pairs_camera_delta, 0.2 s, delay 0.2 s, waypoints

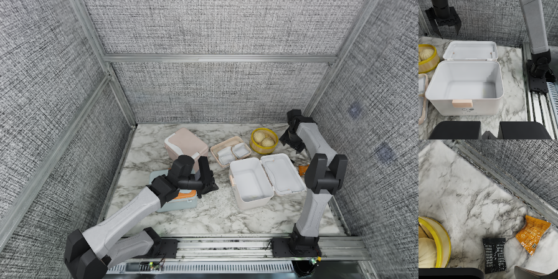R 437 50 956, 42 34 84, 64 55 -54, 73. L 27 199 719, 89 15 43, 18 75 -64, 0. Camera 900, 0 -63 -77

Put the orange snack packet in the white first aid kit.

R: position x=+51 y=+32 z=-12 rotation rx=+3.3 ry=+15.6 rz=+15.9 grip=+1 | L: position x=+0 y=+0 z=+0 rotation rx=+0.3 ry=+0.0 rz=-0.1
